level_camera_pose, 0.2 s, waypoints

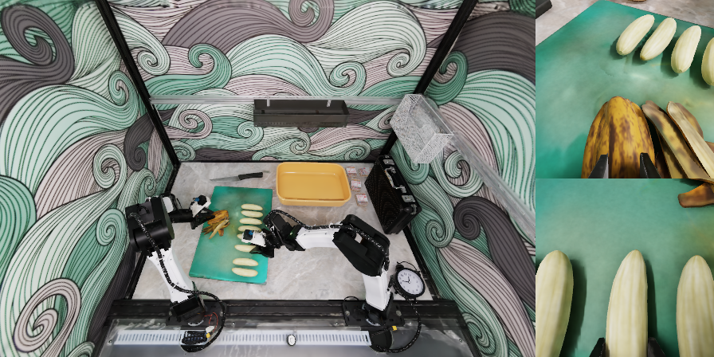R -59 864 362, -74 68 1, 2 0 100, 27. L -249 844 507, 79 51 34, 39 -1 -92, 20. Camera 892, 0 76 65, 100 0 0
R485716340426568501502500600027 L438711377579551534539499408020

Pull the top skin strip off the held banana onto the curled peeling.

R485716340426567500501501600039 L438711377579551534539499408031
